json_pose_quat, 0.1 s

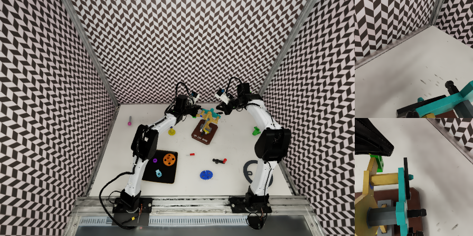R 501 -188 209, 43 60 -68, 82 -58 0, 0. L 533 -75 182, 54 -77 -35, -76 -62 21, 0. Camera -120 56 881, 63 1 -78, 0 -100 -2
{"right": {"position": [0.501, -0.188, 0.209], "rotation": [0.182, -0.814, -0.422, -0.356], "gripper": 0.000}, "left": {"position": [0.533, -0.075, 0.182], "rotation": [0.318, 0.766, -0.296, 0.474], "gripper": 0.000}}

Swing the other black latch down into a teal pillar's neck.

{"right": {"position": [0.499, -0.194, 0.209], "rotation": [0.181, -0.813, -0.422, -0.358]}}
